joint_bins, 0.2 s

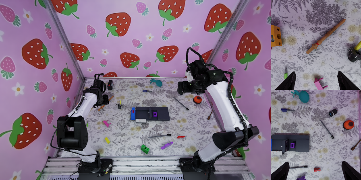R joints 13 93 112 -83 6 11, 349 -245 308, 45 1 -89, 0 -100 -1, 92. L joints -3 93 73 -48 -10 -15, 376 314 137, 37 14 -92, 25 -97 -5, 73. Camera -123 66 883, 64 0 -77, -1 -100 0

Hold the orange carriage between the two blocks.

128 128 128 128 128 128 255 146 134 135 126 134 140 203
